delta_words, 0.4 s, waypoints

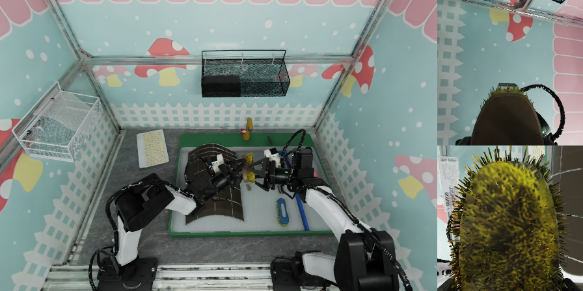R 126 648 406, -94 24 26, 25 97 -1, 79. L 106 655 445, 82 -22 53, -26 -97 0, 49. Camera 878, 1 77 64, 100 -2 0

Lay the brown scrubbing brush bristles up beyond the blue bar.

R left 1 down 4 away 8 cw 1 tipright 1 open 1 L right 0 close 11
